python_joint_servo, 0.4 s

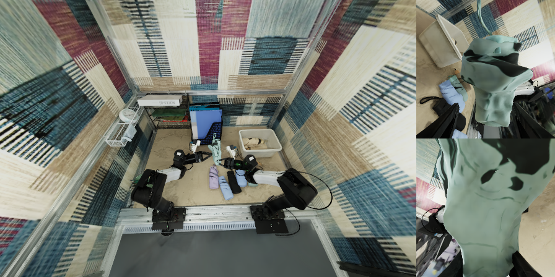R joints 33 86 28 65 -48 67, 243 -1 224, 16 98 8, 47 0 -89, 45. L joints -20 88 32 64 60 -69, 289 48 228, 18 -98 6, -45 -3 89, 70. Camera -112 59 889, 63 -1 -78, -2 -100 -1
right.servo_j([0.569, 1.497, 0.481, 1.139, -0.840, 1.173])
right.gripper.move(0.045)
left.servo_j([-0.351, 1.533, 0.556, 1.119, 1.045, -1.207])
left.gripper.move(0.070)

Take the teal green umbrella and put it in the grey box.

right.servo_j([0.334, 1.303, 0.505, 0.652, -1.062, 0.828])
right.gripper.move(0.033)
left.servo_j([-0.275, 1.315, 0.530, 0.659, 1.146, -1.023])
